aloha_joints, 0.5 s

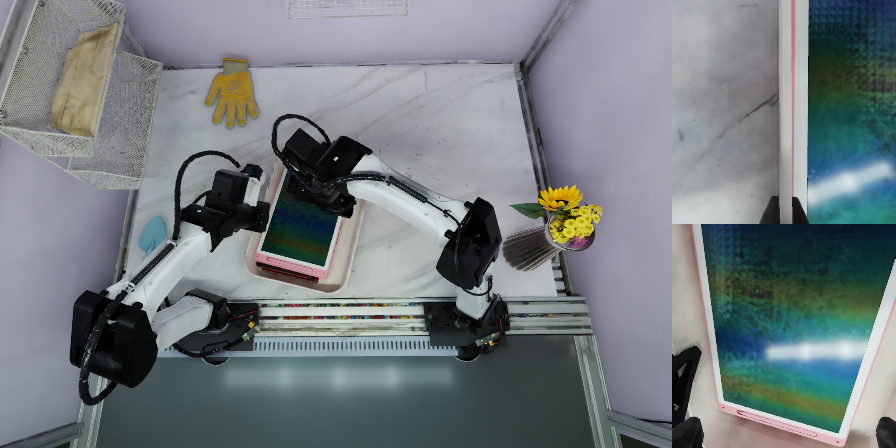R joints 53 114 106 -68 -6 65, 245 58 147, 5 25 -97, -19 -95 -25, 95. L joints -18 69 37 -31 6 -7, 253 197 68, 38 -26 -89, -26 -95 17, 4. Camera -45 4 911, 30 1 -95, -1 -100 -1
[-0.323, 1.208, 0.641, -0.540, 0.110, -0.126, 0.04, 0.929, 1.983, 1.842, -1.182, -0.097, 1.135, 1.00]

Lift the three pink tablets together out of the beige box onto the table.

[-0.321, 1.233, 0.615, -0.508, 0.051, -0.114, 0.00, 0.941, 2.031, 1.875, -1.219, -0.076, 1.145, 1.00]
